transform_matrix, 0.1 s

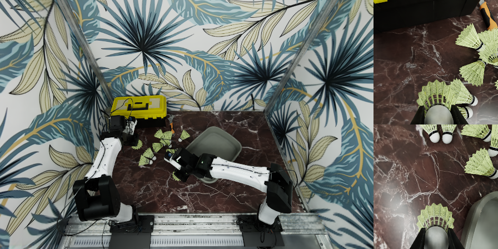R 216 94 140, 27 45 -85, 86 -50 1, 24. L 379 337 167, 52 -8 -85, -14 -99 0, 27. Camera -88 63 897, 62 -2 -79, -1 -100 2
right matrix: 0.420 0.865 0.275 0.216 0.739 -0.502 0.449 0.094 0.526 0.014 -0.850 0.140; gripper: 0.024
left matrix: 0.845 -0.143 0.515 0.379 -0.121 -0.990 -0.075 0.337 0.521 0.001 -0.854 0.167; gripper: 0.027

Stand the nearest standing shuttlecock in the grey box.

right matrix: 0.417 0.871 0.259 0.212 0.736 -0.491 0.466 0.045 0.533 -0.003 -0.846 0.155; gripper: 0.017
left gripper: 0.016
